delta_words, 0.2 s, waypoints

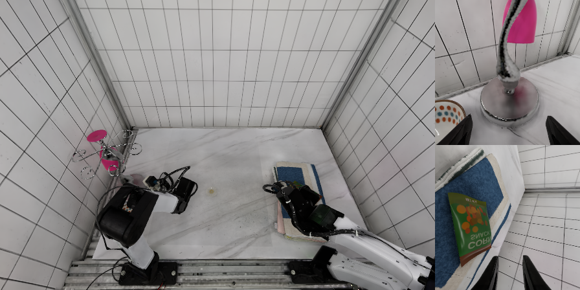R 334 708 372, 42 45 79, 29 -89 35, 27. L -294 782 416, -87 18 46, 47 2 89, 78. Camera 879, 0 76 65, 100 0 0

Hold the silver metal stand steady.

R right 8 up 49 near 8 tipnear 14 ccw 2 tipleft 2 open 1 L tipaway 0 open 1
